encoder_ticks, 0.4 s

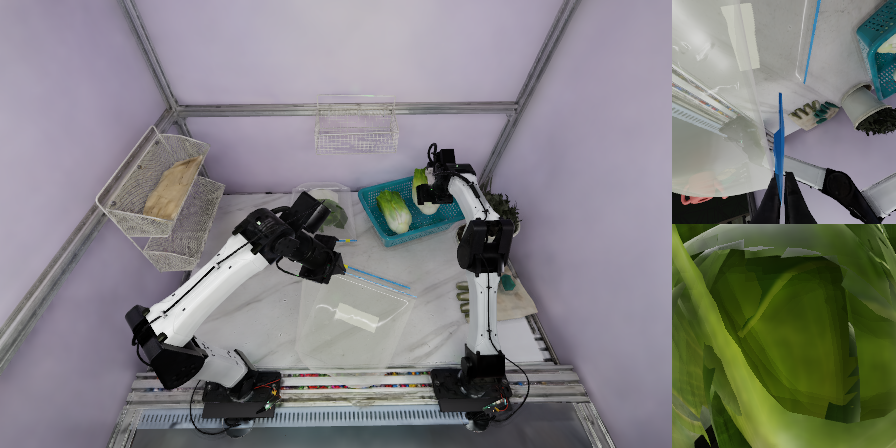R joints 1 137 133 -59 0 0, 573 -291 129, 45 1 -89, 2 -100 0, 67. L joints -45 80 92 -72 19 -112, 187 42 291, 10 -57 -82, 86 -36 36, 3. Camera -162 52 874, 65 0 -76, -1 -100 -1
2062,3603,3566,1375,2048,2042,67,1540,2955,3099,1226,2269,772,3

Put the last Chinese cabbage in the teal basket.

2061,3668,3573,1406,2048,2042,64,1586,3085,3162,1245,2321,831,0
